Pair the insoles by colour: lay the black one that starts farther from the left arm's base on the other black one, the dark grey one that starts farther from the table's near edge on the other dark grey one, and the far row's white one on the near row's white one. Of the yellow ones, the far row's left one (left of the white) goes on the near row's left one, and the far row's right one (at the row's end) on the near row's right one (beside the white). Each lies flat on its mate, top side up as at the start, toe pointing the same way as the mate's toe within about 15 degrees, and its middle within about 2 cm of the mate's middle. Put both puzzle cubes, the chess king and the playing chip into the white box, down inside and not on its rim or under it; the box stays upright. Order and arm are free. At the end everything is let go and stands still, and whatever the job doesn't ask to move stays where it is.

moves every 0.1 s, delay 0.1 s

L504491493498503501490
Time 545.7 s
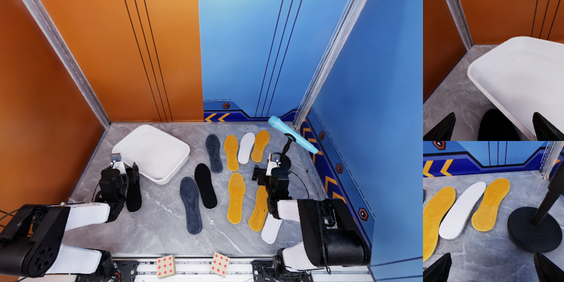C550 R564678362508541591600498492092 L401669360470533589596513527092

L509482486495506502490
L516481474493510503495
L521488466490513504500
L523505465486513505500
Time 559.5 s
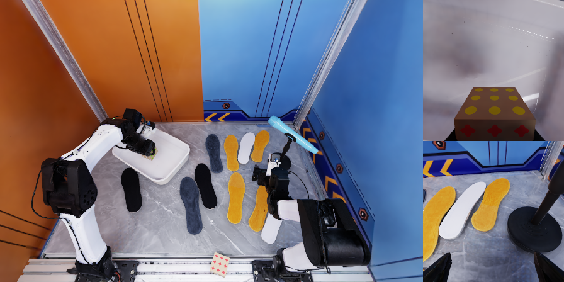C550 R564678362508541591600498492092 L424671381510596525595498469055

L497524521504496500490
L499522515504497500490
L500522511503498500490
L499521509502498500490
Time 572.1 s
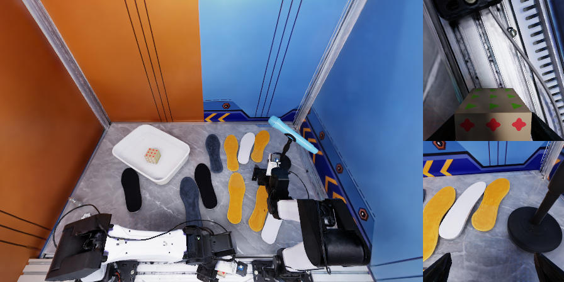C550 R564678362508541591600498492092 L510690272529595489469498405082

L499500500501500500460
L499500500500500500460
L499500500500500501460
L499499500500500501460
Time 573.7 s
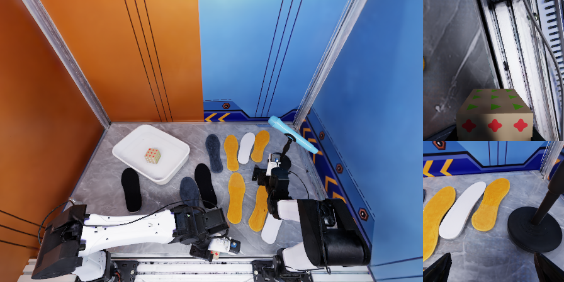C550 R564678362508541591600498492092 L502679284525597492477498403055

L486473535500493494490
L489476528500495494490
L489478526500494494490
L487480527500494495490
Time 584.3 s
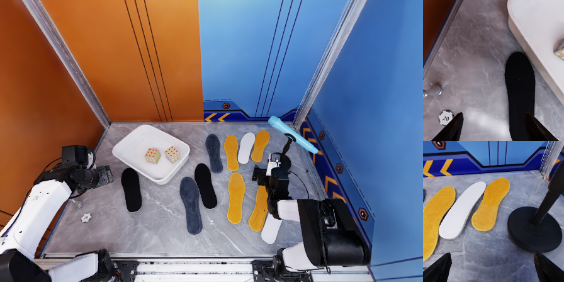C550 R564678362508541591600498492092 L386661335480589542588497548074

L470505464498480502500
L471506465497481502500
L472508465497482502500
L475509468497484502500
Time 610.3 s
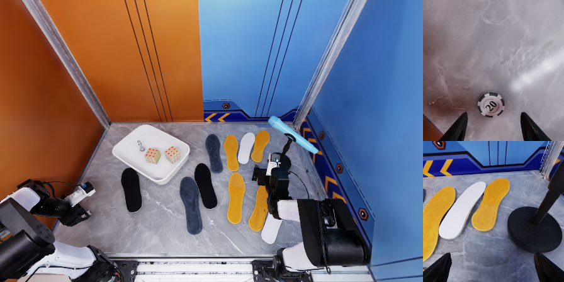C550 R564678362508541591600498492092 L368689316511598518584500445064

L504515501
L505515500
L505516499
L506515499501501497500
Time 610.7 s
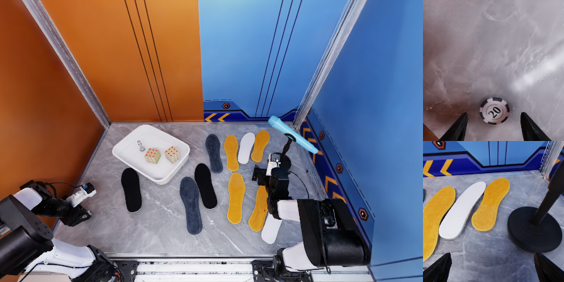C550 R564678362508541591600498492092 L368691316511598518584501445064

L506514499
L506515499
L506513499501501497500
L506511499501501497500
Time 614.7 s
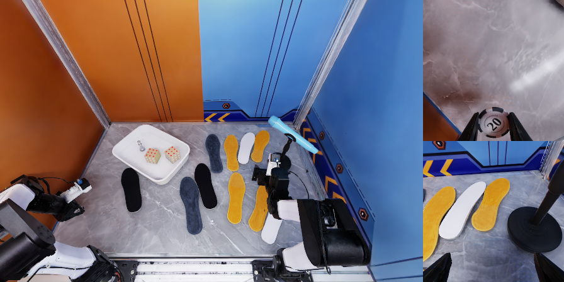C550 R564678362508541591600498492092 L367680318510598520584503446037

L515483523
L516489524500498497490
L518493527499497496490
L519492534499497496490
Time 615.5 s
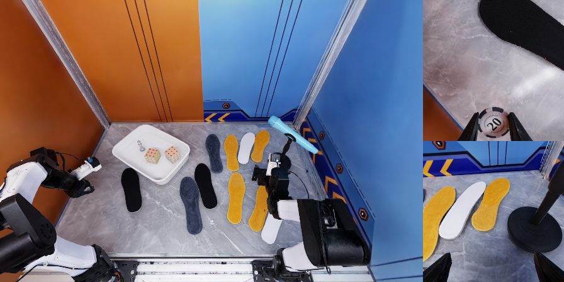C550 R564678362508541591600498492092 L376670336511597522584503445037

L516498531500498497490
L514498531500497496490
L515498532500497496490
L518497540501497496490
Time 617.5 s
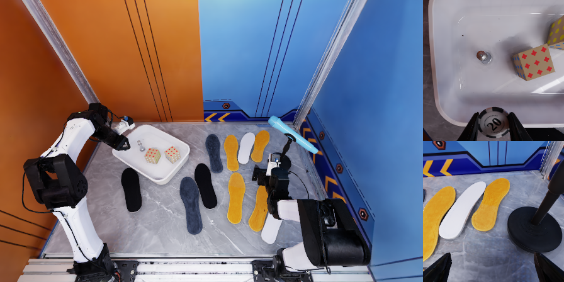C550 R564678362508541591600498492092 L400666385517595527586499449037

L510547528
L509545522503500498490
L506539517504500499490
L504535512503501499490
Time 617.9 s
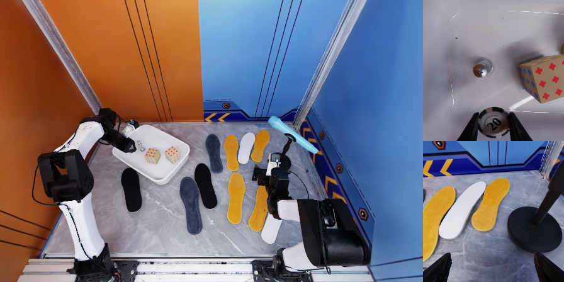C550 R564678362508541591600498492092 L401677389517595527587498450037

L504533512503501499490
L504531509
L504528507
L504525507
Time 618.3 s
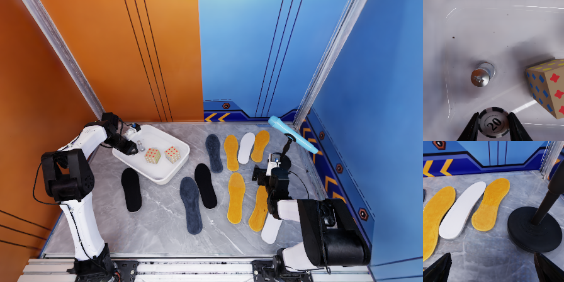C550 R564678362508541591600498492092 L401682390517594528587499450037

L505525506
L505526505
L505525503
L505525504
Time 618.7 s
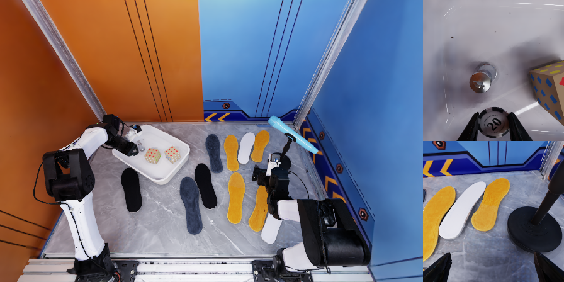C550 R564678362508541591600498492092 L401684391517594529587500450037

L505524504
L505523503
L505521502
L505519502
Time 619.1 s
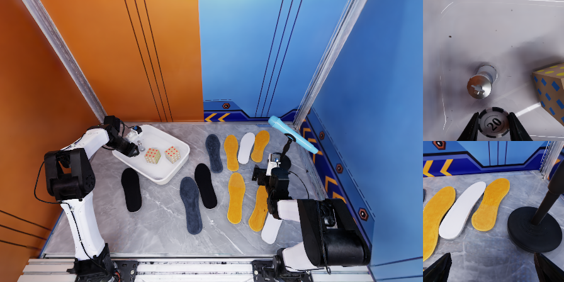C550 R564678362508541591600498492092 L401686391517594529587500450037

L505518503
L505518502
L505518502
L505516501
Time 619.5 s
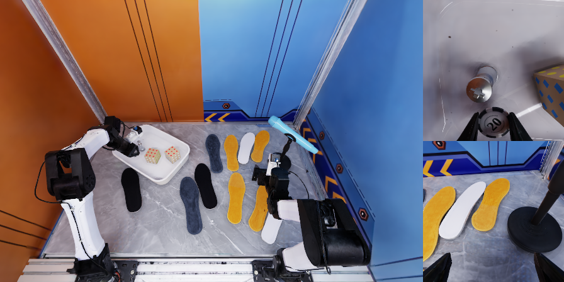C550 R564678362508541591600498492092 L401688392517594529587500450037

L504509501
L502502502
L501497502
L500498501
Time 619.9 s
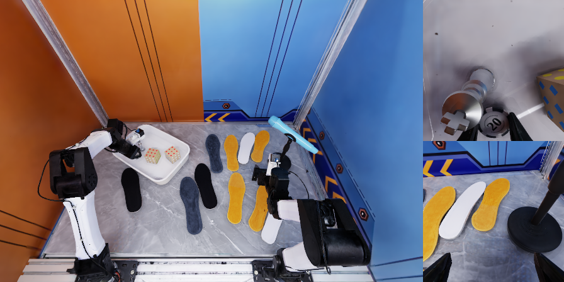C550 R564678362508541591600498492092 L402691392518594529586499450037

hold
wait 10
L499499499500500500516
L500499499500500500516
L500499499499500500515
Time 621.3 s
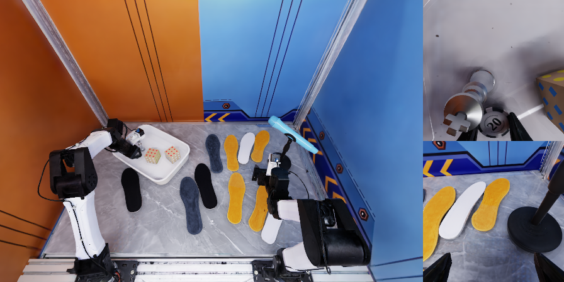C550 R564678362508541591600498492092 L402691392518594529586499450051

hold
hold
hold
L500489502
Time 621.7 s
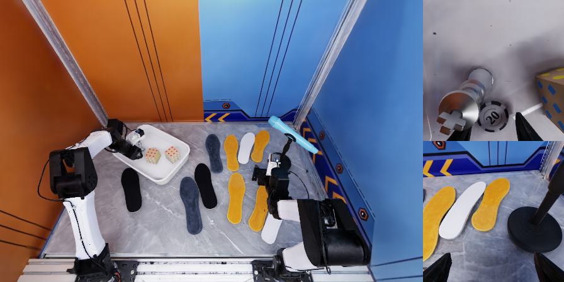C550 R564678362508541591600498492092 L403691391518594528586498450052

L500480502
L499466503
L499455502
L501441499
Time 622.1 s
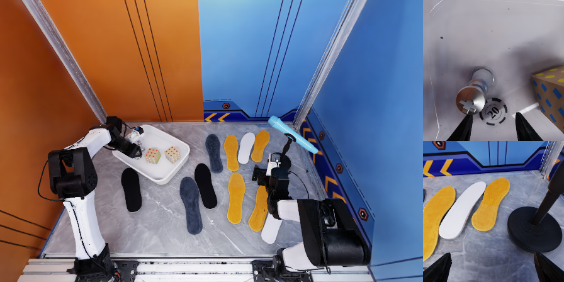C550 R564678362508541591600498492092 L402685393518594528586498450052

L504431495
L515429483501498500500
L525431473500497500500
L534449464500494500500
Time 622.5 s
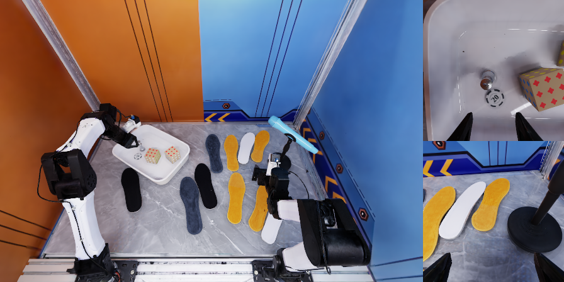C550 R564678362508541591600498492092 L405666391519594530587498450052

L536467465500491501500
L532484465500488501500
L528495472501485502500
L527499477504483502500
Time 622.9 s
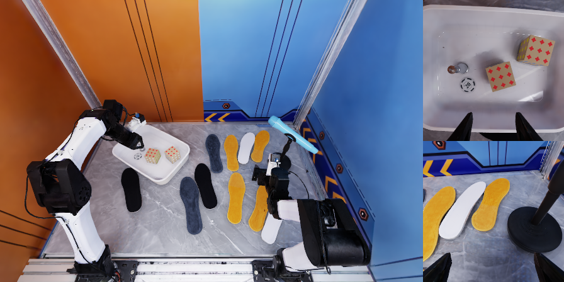C550 R564678362508541591600498492092 L419659378518594528589496455052

L527499481507482502500
L516495492508485502500
L515493494509484502500
L518495493509483501500
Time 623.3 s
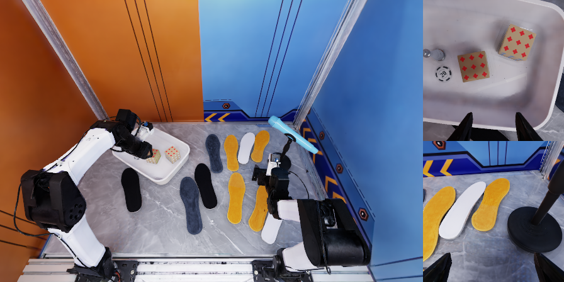C550 R564678362508541591600498492092 L429660371515594530593497465052

L523500484508481502500
L518496490507485501500
L517495492508484501500
L517496491509482501500
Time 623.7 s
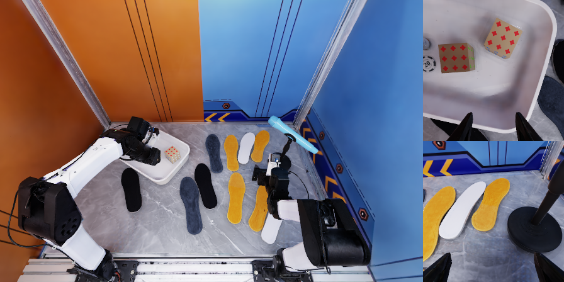C550 R564678362508541591600498492092 L438662364511594533597498475052

L521500483509479502500
L517497488508484501500
L516495490509483501500
L515496490509481501500
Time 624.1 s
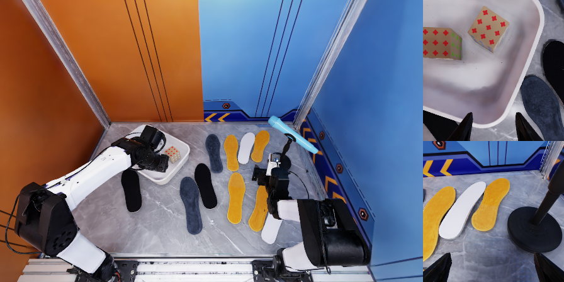C550 R564678362508541591600498492092 L446664356506593536599499487052

L521499483509479501500
L516498488508484501500
L514498489508483501500
L514498488508481501500
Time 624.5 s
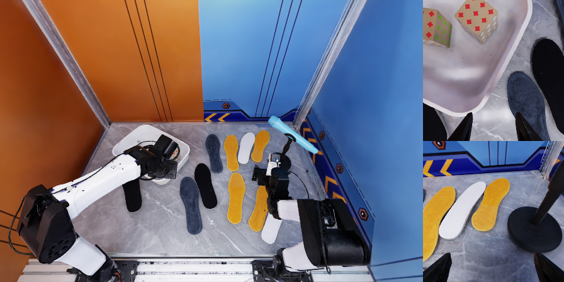C550 R564678362508541591600498492092 L455666350501592538600500499052

L520500482508480502500
L514502485506485502500
L510504487505484503500
L508506490505484503500
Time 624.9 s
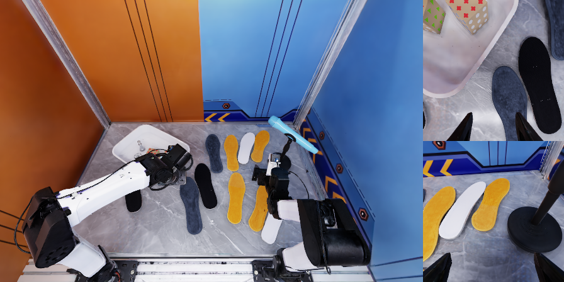C550 R564678362508541591600498492092 L463665343499591542599497510052

L511507488505485504500
L514504488505488503500
L506499496505489503500
L502498499505490503500
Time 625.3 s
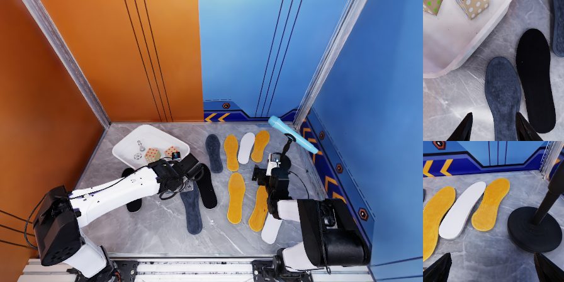C550 R564678362508541591600498492092 L470668337494591541598498518052

L501498500505492504500
L501499499505493504500
L502500498505494504500
L501500499505495504500
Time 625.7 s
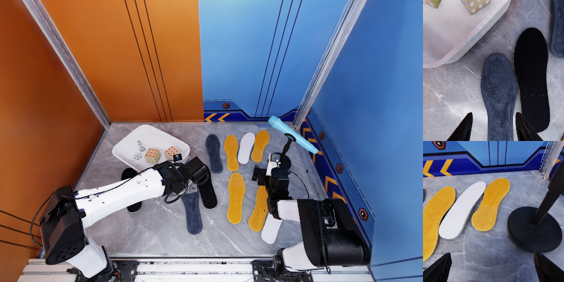C550 R564678362508541591600498492092 L472669335492591542597497523052

L500499500505495504500
L501499501505495504500
L500498502504495504500
L498498503504496505500
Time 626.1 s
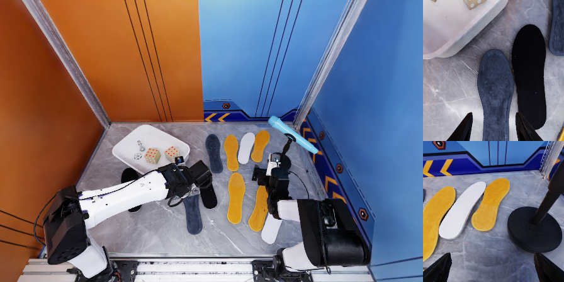C550 R564678362508541591600498492092 L474669333492590542597496526052

L495498504504497505500
L494498505504498505500
L494498505504498505500
L494498505504498505500
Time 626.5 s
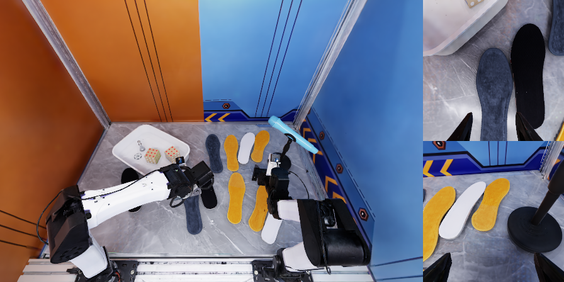C550 R564678362508541591600498492092 L474669333491590542596497527052

L495498504504499504500
L497499503503499503500
L498499502
hold
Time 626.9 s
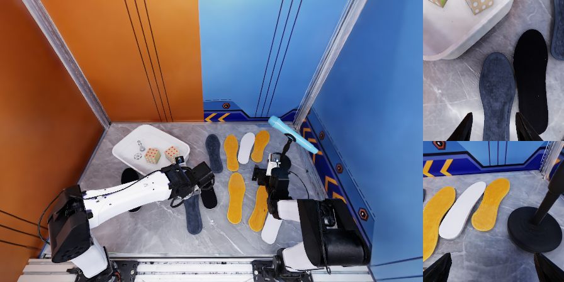C550 R564678362508541591600498492092 L473669334487588545596500528052

hold
hold
hold
L514504503500500499531
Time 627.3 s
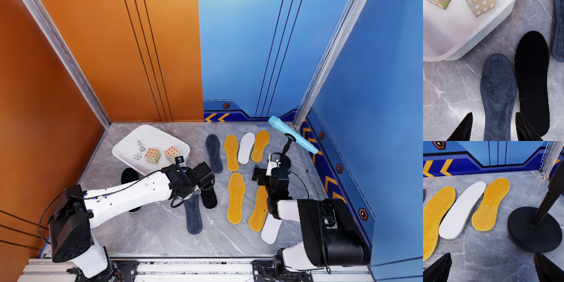C550 R564678362508541591600498492092 L473669334486588545596500529052

L527508506500500499531
L537515508500500499515
L539519508
L537519508
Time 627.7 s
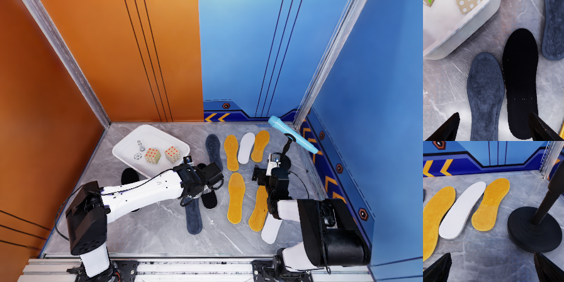C550 R564678362508541591600498492092 L483673337487588545596500528082

L532525508
L525529506
L518531504
L512529504
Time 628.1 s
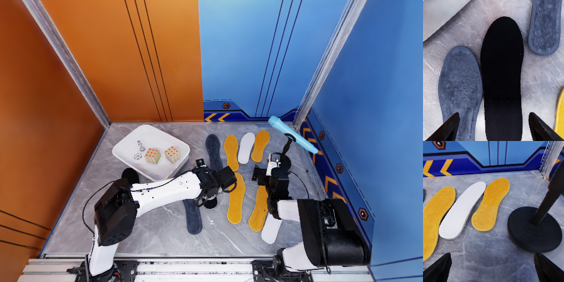C550 R564678362508541591600498492092 L491682338485589544596503528082

L509524504501499497500
L506520504501499497500
L502518502
L499520500
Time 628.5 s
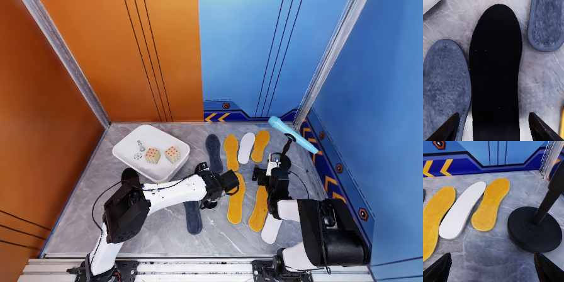C550 R564678362508541591600498492092 L494687339487588545596500529082

L498519499
L498518499
L497518499
L497518498
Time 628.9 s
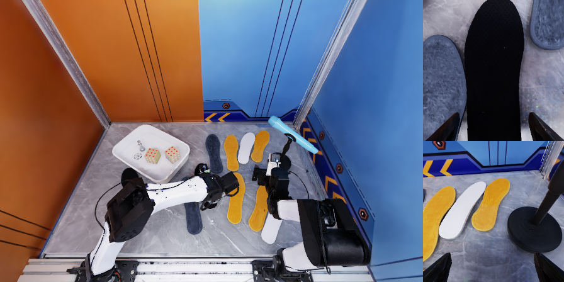C550 R564678362508541591600498492092 L494690340487588545596500529082

L497518498
L497516498
L497513498
L497511498
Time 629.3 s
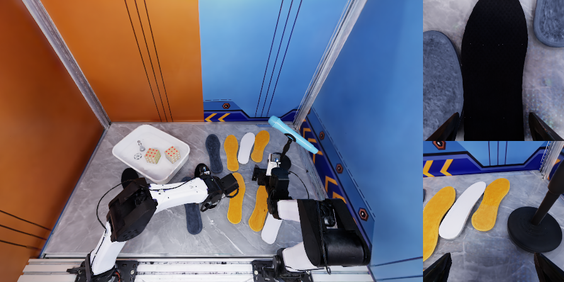C550 R564678362508541591600498492092 L494693339487588545596500529082

L497509498
L496509498
L496509498
L496509497
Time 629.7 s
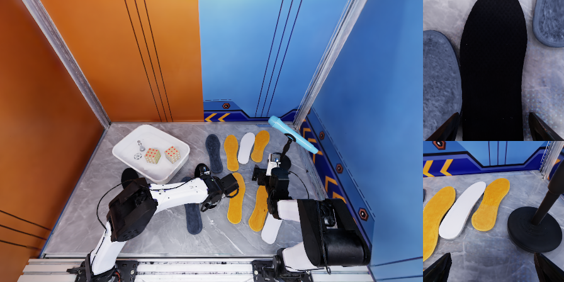C550 R564678362508541591600498492092 L494693340487588545596499529082

L496509497
L496508497
L497508496
L498508496497500500500
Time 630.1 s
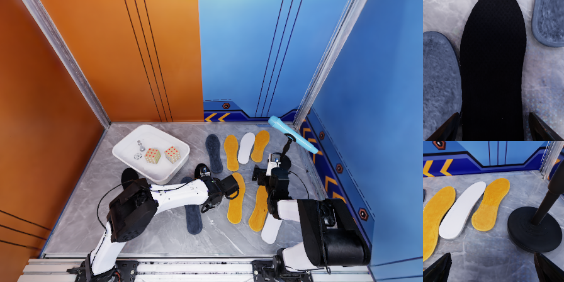C550 R564678362508542591600498492092 L495693340486587547596499529082

L498508496497500500500
L498508496497500500460
L498508496497500500460
L502507496497500498460
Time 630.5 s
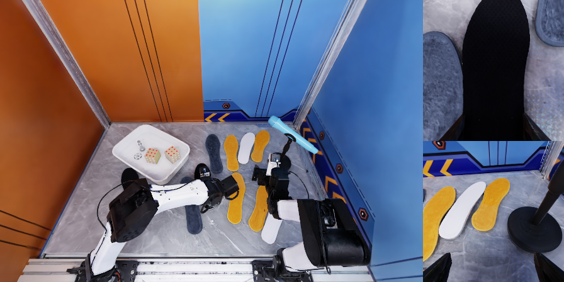C550 R564678362508542591600498492092 L494693339485587547596501529064

L502506497497500498460
L502506497497500498460
L502506497497500498490
L501506497497500498490
L503493500499500498490
L504481502500500498490
L504473502
L505464502
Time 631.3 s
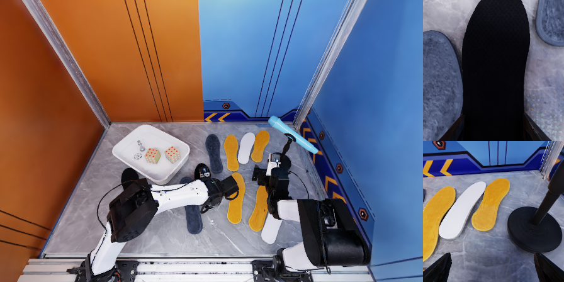C550 R564678362508542591600498492092 L494693339486587546596501528064

L503466503
L501471503
L499475503
L500475503503500499490
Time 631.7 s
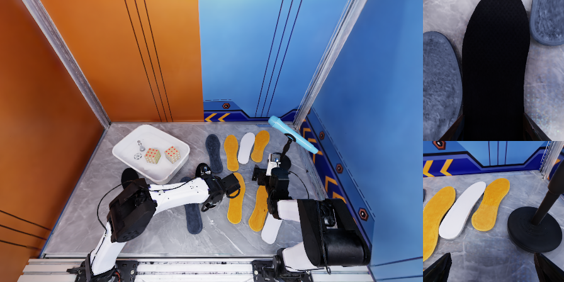C550 R564678362508542591600498492092 L495691339486588545596501528064

L501475504503500498490
L502475505504500498490
L502476505504500498490
L502480505504500498490
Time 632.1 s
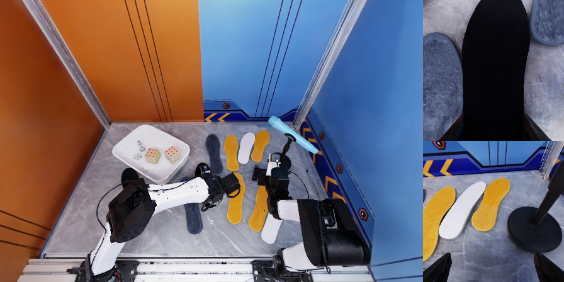C550 R564678362508542591600498492092 L495688339486588545596500528064

L500488504
L498497502
L497502501
L498503501
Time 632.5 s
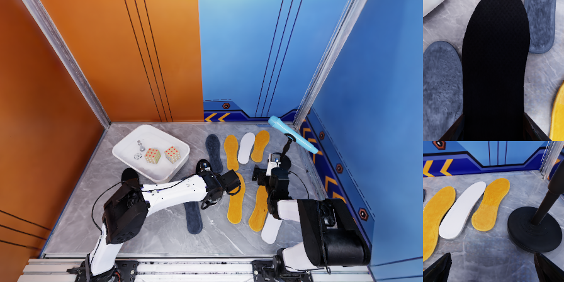C550 R564678362508542591600498492092 L495684340488587547596498528064

L498503500
L499503500
L499503500
L499503500
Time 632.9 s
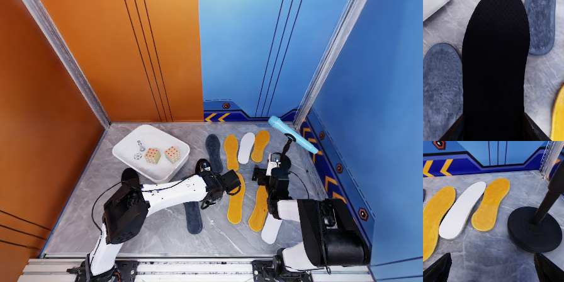C550 R564678362508542591600498492092 L495684340487587548596498529064

L499503499
L499503499
L499503499
L499503499
L499503499
L500503500
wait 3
L498490497
L495479495
L487461491499498500490
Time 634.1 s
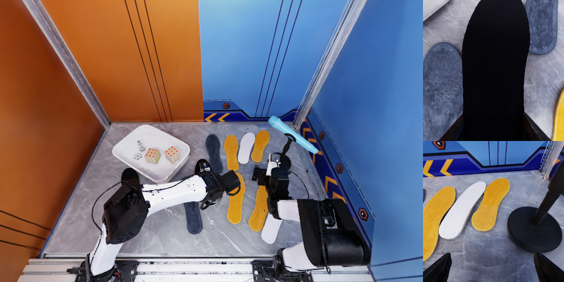C550 R564678362508542591600498492092 L494684339486587547596500529064

L479443487
L465434485501496497490
L453435485501495497490
L445456486500494499490
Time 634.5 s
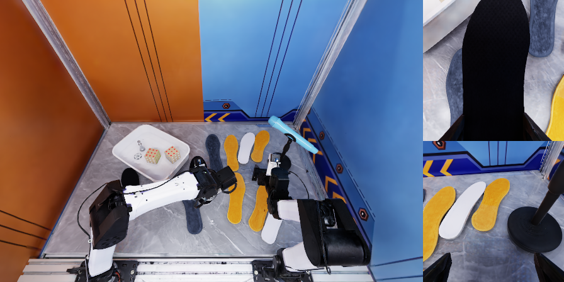C550 R564678362508542591600498492092 L486668336487587548595498530064

L444478488499494501490
L449491489498495502490
L465495492499497501490
L468493494500498500490
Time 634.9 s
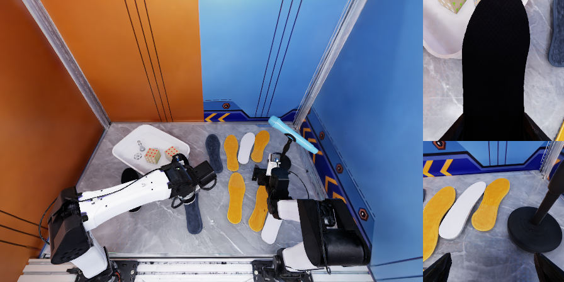C550 R564678362508542591600498492092 L469663332482587546593500536064

L466493495500498499490
L458494494
L469493497501498498490
L471494497501499497490
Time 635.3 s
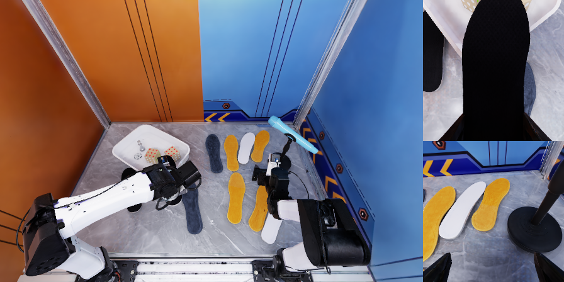C550 R564678362508542591600498492092 L456662330479587544592502540064

L471496497501499497490
L462498495500498498490
L472496496
L474495496501500497490
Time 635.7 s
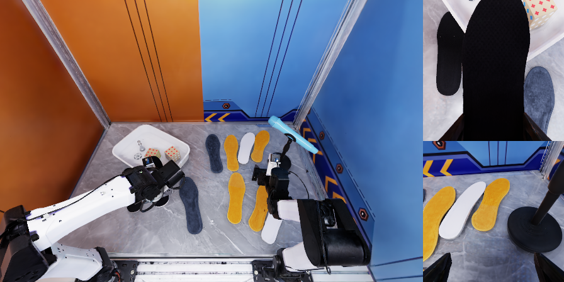C550 R564678362508542591600498492092 L444661329477587544590502544064

L471498496500500497490
L463499495500499497490
L474498496
L476498496500501497490
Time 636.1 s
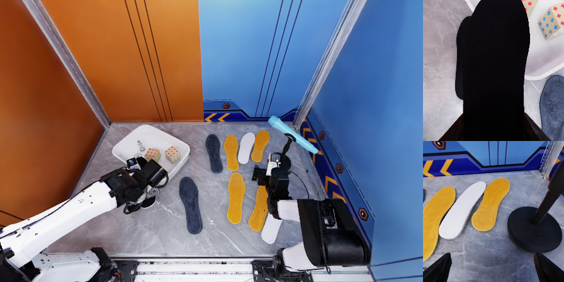C550 R564678362508542591600498492092 L431661327475586544588501548064

L475500497499502497490
L465502496499500497490
L476500497500501497490
L478504497501503497490
